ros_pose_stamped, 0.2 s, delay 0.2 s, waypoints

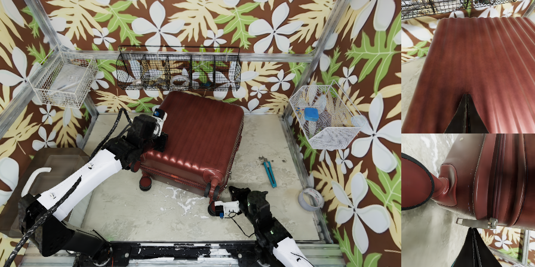R 226 -189 105, 80 40 -44, 42 14 90, 0. L 382 89 258, 72 -28 -63, -37 -93 0, 0. Camera -110 -55 899, 62 0 -79, 0 -100 1
right_pose: {position: {x: 0.2263, y: -0.1892, z: 0.1050}, orientation: {x: 0.467, y: 0.709, z: 0.458, w: 0.264}}
right_gripper: {position: 0.0000}
left_pose: {position: {x: 0.3822, y: 0.0889, z: 0.2584}, orientation: {x: 0.886, y: -0.170, z: 0.424, w: 0.078}}
left_gripper: {position: 0.0000}

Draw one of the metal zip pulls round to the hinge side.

right_pose: {position: {x: 0.2200, y: -0.1873, z: 0.1123}, orientation: {x: 0.524, y: 0.652, z: 0.449, w: 0.313}}
left_pose: {position: {x: 0.3797, y: 0.0898, z: 0.2524}, orientation: {x: 0.894, y: -0.170, z: 0.408, w: 0.073}}
left_gripper: {position: 0.0006}
